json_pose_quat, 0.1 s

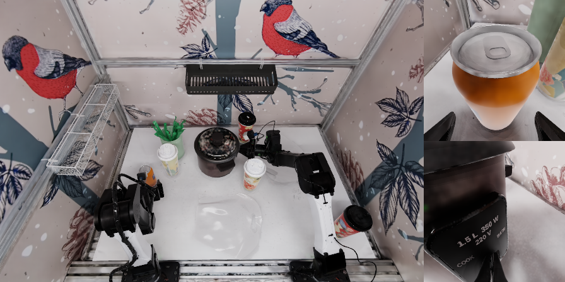R 523 -44 77, 24 95 -22, 95 -28 -15, 0. L 347 373 48, 90 18 -40, 19 -98 0, 85. Camera -105 87 908, 63 0 -77, 0 -100 0
{"right": {"position": [0.523, -0.044, 0.077], "rotation": [0.421, -0.651, -0.429, -0.464], "gripper": 0.000}, "left": {"position": [0.347, 0.373, 0.048], "rotation": [0.054, -0.833, -0.080, -0.545], "gripper": 0.085}}

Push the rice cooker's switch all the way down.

{"right": {"position": [0.507, -0.083, 0.108], "rotation": [0.425, -0.647, -0.434, -0.461]}, "left": {"position": [0.323, 0.368, 0.057], "rotation": [0.049, -0.860, -0.083, -0.501], "gripper": 0.086}}
